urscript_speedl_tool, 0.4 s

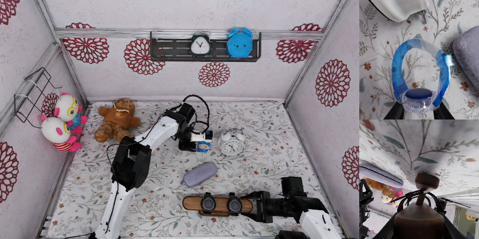R 249 805 262, -75 62 23, -5 30 -95, 51. L 74 820 531, 44 89 7, -6 10 -99, 35. Camera 882, 1 76 64, 100 -1 0

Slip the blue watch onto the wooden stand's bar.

speedl(in_tool([0.000, 0.000, 0.000, 0.00, 0.00, 0.00]), a=5) # right
rq_move(125) # right
speedl(in_tool([-0.014, 0.059, -0.033, -0.13, 0.06, -0.68]), a=5) # left
rq_move(168) # left
